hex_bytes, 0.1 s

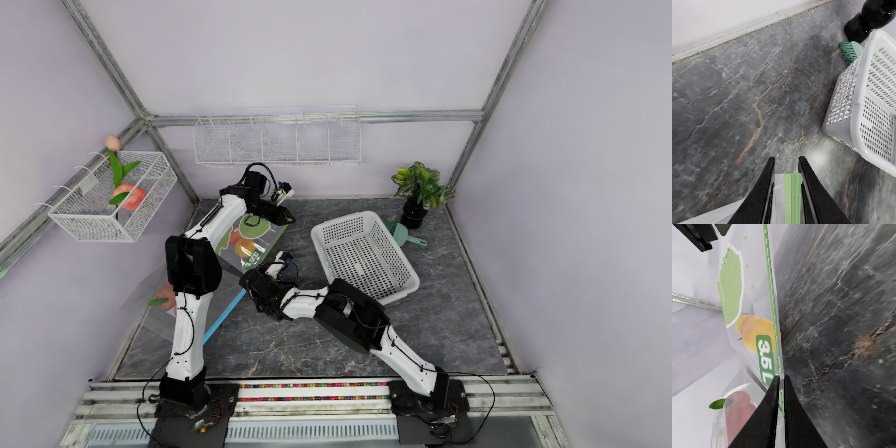R -267 739 413, -44 41 80, 53 84 -14, 7. L -174 684 587, 60 76 26, 69 -33 -64, 21. Camera 791, 0 77 64, 100 0 0

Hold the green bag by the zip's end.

7E982380F7FB7F5800FB37F77EB8267F98047EDD05
